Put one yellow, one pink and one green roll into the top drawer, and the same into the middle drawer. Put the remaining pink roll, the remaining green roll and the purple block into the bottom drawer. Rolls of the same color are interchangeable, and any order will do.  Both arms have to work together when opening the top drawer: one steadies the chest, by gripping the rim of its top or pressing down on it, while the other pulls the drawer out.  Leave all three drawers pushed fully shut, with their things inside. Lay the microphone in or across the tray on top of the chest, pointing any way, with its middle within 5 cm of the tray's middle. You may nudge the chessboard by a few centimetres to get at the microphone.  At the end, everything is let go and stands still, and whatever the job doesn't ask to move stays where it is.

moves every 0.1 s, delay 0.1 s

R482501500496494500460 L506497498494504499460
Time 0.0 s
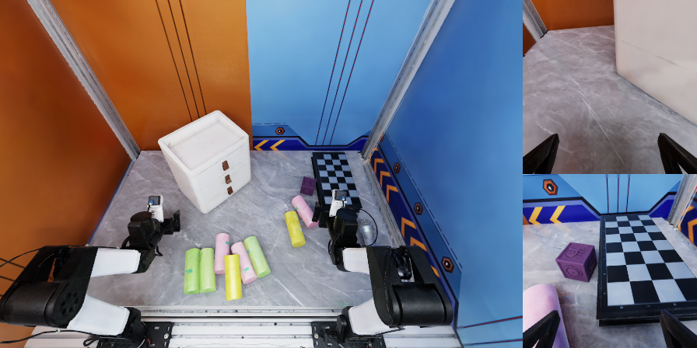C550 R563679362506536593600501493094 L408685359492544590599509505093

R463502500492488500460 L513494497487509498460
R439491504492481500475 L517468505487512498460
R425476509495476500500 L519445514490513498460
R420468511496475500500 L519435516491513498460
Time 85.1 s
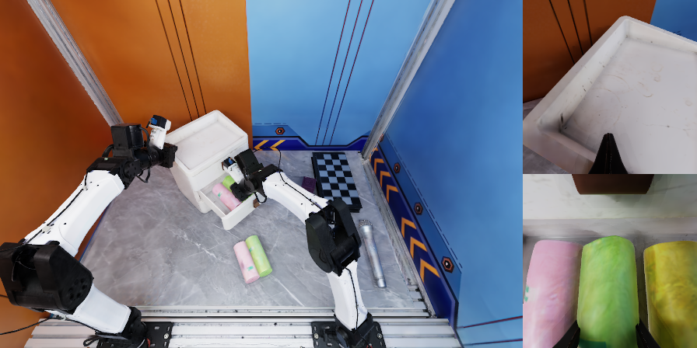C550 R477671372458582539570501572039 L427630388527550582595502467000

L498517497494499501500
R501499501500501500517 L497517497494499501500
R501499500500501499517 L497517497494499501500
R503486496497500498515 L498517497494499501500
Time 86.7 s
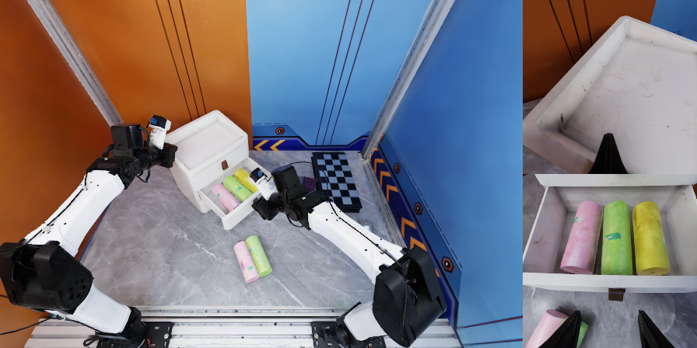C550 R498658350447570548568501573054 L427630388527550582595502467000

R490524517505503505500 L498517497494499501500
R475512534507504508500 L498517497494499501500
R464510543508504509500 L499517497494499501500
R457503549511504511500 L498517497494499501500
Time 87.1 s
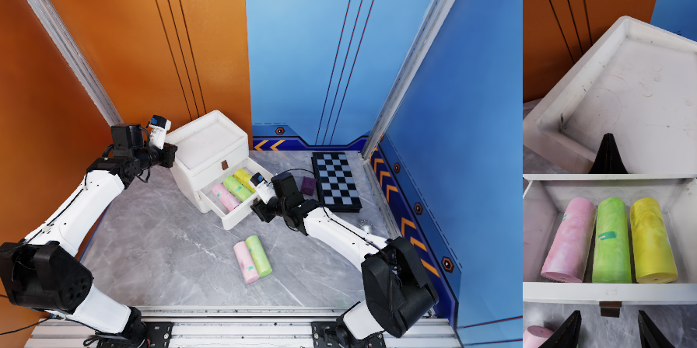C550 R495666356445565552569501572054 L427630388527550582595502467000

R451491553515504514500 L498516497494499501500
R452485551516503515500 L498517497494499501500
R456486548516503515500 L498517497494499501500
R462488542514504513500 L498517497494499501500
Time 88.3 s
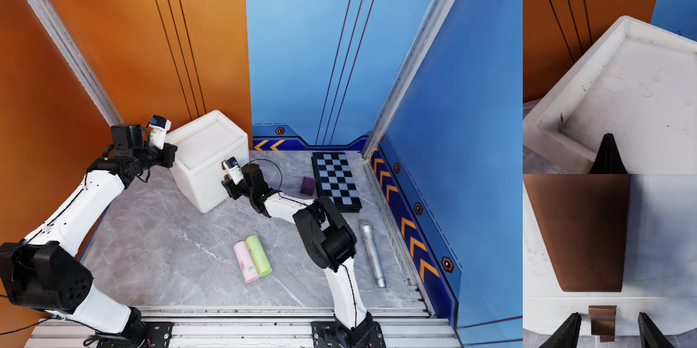C550 R466670385434539564570500572054 L427630388527550582595502467000

R495503500 L499517497494500501500
R495503500 L499517497494499501500
R495503500 L499516497494500501500
R495503500 L499517497494500501500
R495502500 L498517497494499501500
R495502500 L499516497494500501500
R501500492503499503500 L499517497494500501500
R507498485505498505500 L499517497494500501500
R509514483505498505500 L499517497494500501500
R509526484503499503500 L499516497494500501500
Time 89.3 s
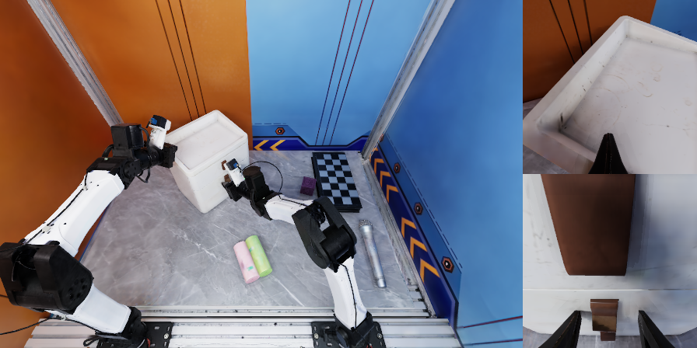C550 R467672384433537564569500572054 L427630388527550582595502467000

R506525491503500503500 L499517497494500501500
R504531495502500502500 L499517497494500501500
R503539497498500499500 L499517497494500500500
R503543498495501497500 L499517497494499500500
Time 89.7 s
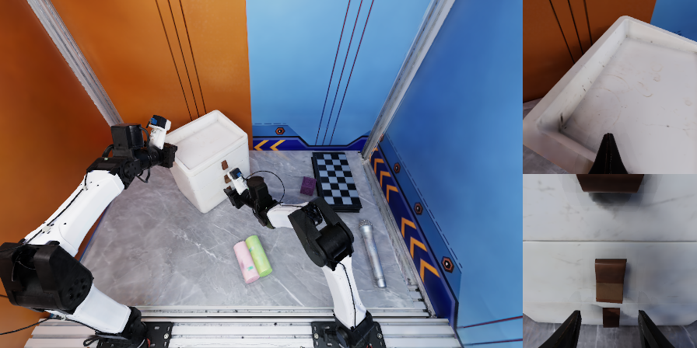C550 R468679382431533565569499573054 L427630388527550582595502467000

R500535501494501496500 L499517497494500501500
R497526504494502496500 L499517497494500501500
R493512509497502498500 L499517497494500501500
R491504511499502499500 L499516497494500501500
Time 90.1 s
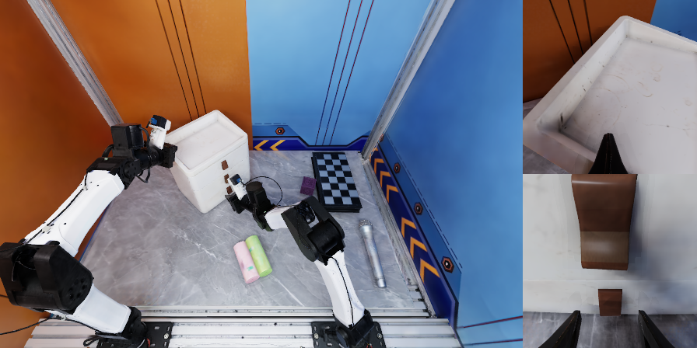C550 R467688383432537564569500573054 L427630388527550582595502467000

R494505506 L499517497494500501500
R499510501497502498500 L499517497494500501500
R501511499497501498500 L499516497494500501500
R501511498497501498500 L499516497494500501500
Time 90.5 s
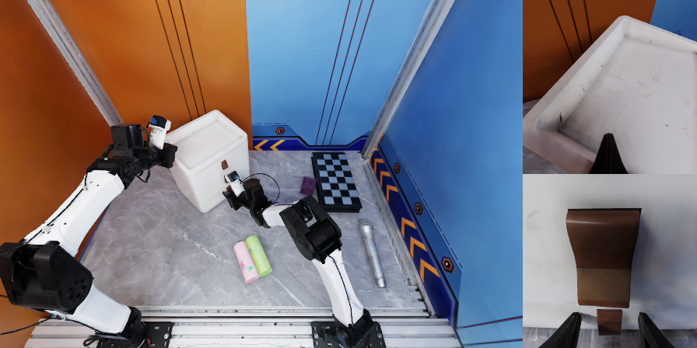C550 R465686385432535565569500573054 L427630388527550582595502467000

R501511498497501498500 L499516497494500500500
R501511499497501498500 L499516497494499500500
R501510499497501499500 L499516497494500501500
R500508498 L499516497494500501500
R500505498 L499516497494500501500
L499516497494500501500
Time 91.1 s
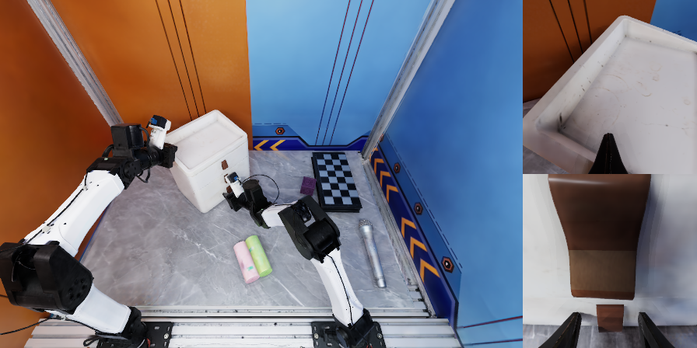C550 R465689385433537564569501572054 L427630388527550582595502467000

L499516497494500501500
R502500500 L499516497494500501500
R502500500 L499516497494500501500
L499516497494500501500
L499516497494500501500
L499516497494500500500
L499516497494500500500
L499516497494499501500
L499516497494500501500
R501500500500500499460 L499516497494500501500
R502500499500500499460 L498517497494499501500
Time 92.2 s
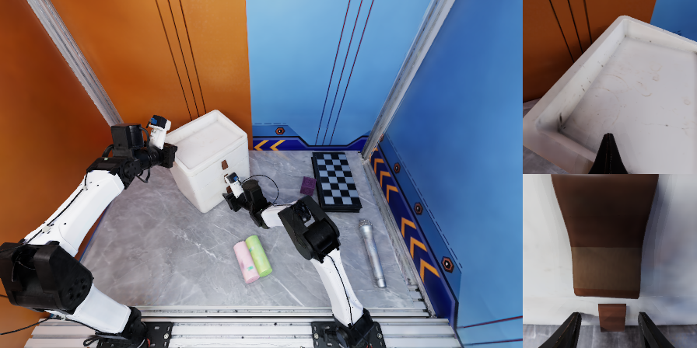C550 R465689385433538564569501572045 L427630388527550582595502467000

R501500499500500499464 L499516497494500501500
R500500498500499500481 L499516497494500501500
R507504490497499497482 L499516497494500501500
R513508482494498494482 L499516497494500501500
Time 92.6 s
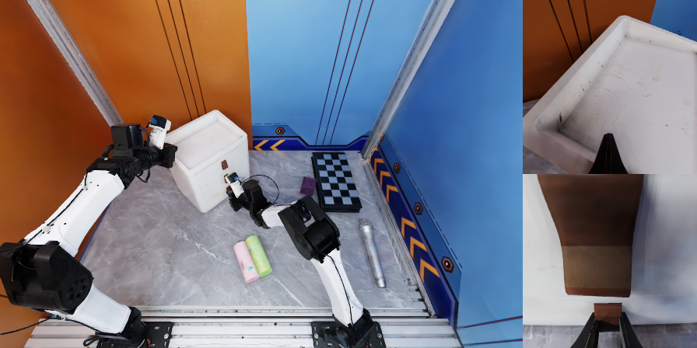C550 R465689385434537565570501571020 L427630388527550582595502467000

R523509470490497490490 L499516497494500501500
R529509462488496488490 L499516497494500501500
R535509455486496487490 L499516497494500501500
R537509452485495487490 L499516497494499501500
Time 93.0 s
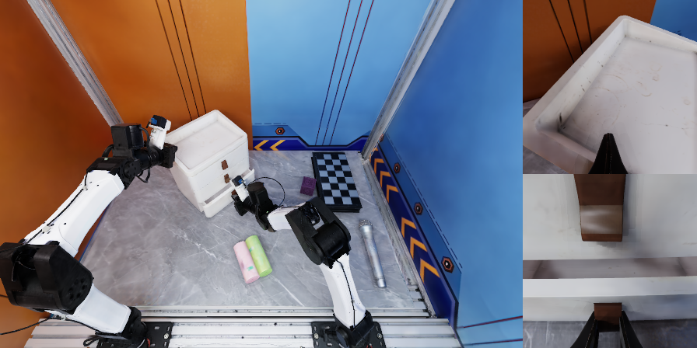C550 R473689378436545563570500571020 L427630388527550582595502467000

R537508451485495487490 L499516497494499501500
R536507451485495488490 L499516497494500501500
R533506454486495489490 L498516497494499501500
R530505457487496490490 L498516497494499501500
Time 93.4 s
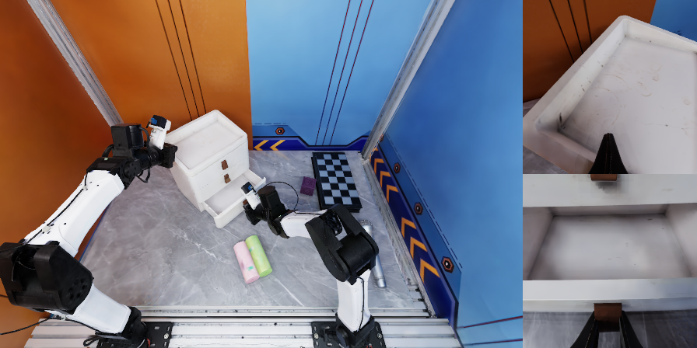C550 R486689365442559557570500571020 L427630388527550582595502467000

R524504463489496492490 L499516497494500501500
R520502466490496494490 L498516497494499501500
R516499476493498496490 L498516497494499501500
R513496484496500497490 L499516497494499501500
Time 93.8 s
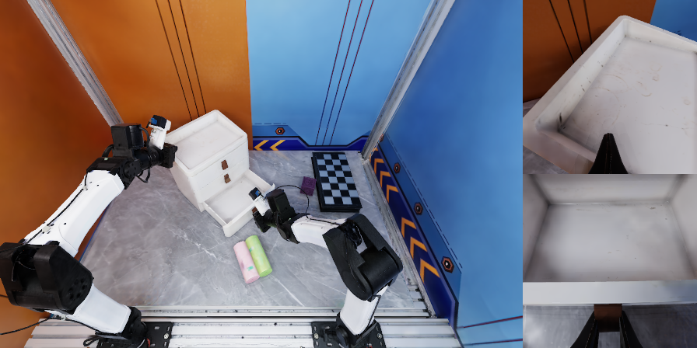C550 R494688357447567552570500571020 L427630388527550582595502467000

R507496490 L498516497494499501500
R503496493 L498516497494499501500
R502499494 L498516497494499501500
R502499494 L499516497494499501500
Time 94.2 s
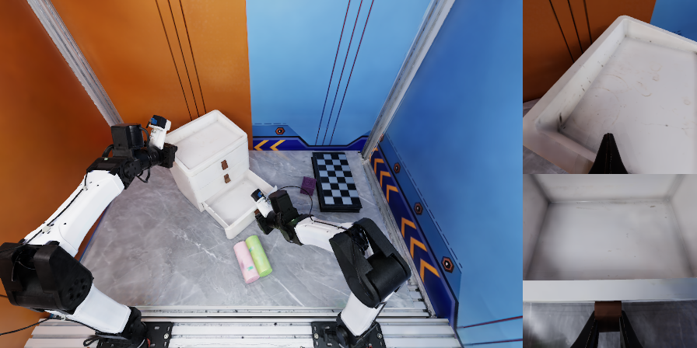C550 R496687355448568551570500571020 L427630388527550582595502467000

R502499494 L498516497494499501500
R502499494 L498516497494499501500
R502499495 L498516497494499501500
R502501495 L498516497494499501500
R502502495 L498516497494499501500
R502502495 L498516497494499501500
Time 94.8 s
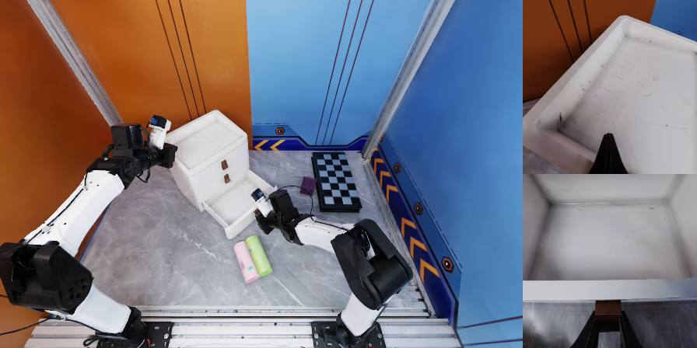C550 R496686355448568552570500571020 L427630388527550582595502467000

R502503495 L498516497494499501500
R502503495498500499530 L498517497494499501500
R502503495498500499530 L498516497494499501500
R517504478492507497524 L498516497494499501500
R528500467490515497500 L498516497494499501500
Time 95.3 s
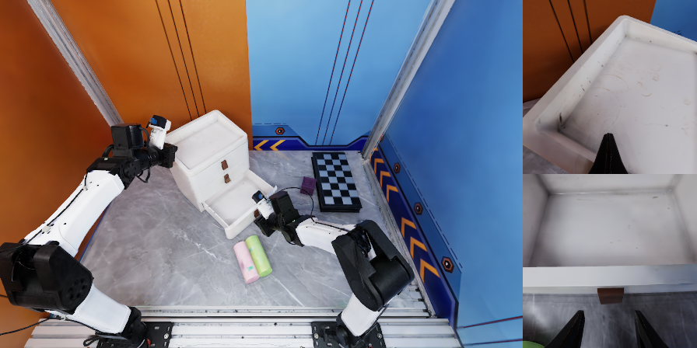C550 R498689352450572549571501571048 L427630388527550582595502467000

R526491447486524498500 L498516497494499501500
R518484435483531499500 L498516497494499501500
R506481436483530501500 L498516497494499501500
R505484442484529502500 L498516497494499501500
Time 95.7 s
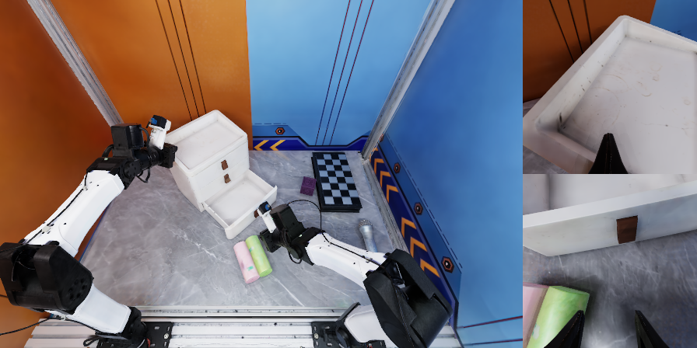C550 R503684333459579546581509558048 L427630388527550582595502467000

R501488454487522504500 L498516497494499501500
R494487463491514506500 L498516497494499501500
R494490481495509505500 L498516497494499501500
R496493495498507503500 L499516497494500501500
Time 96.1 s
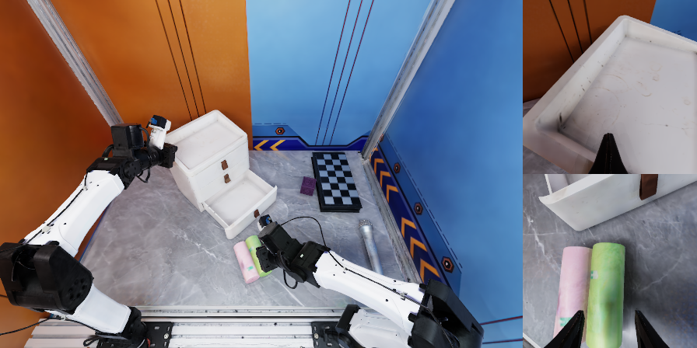C550 R501678316462583541588519544048 L427630388527550582595502467000

R498497505500506502500 L498516497494499501500
R497496507502505501500 L499516497494499501500
R495494508503503502500 L499516497494500501500
R495494508503503502500 L498516497494499501500
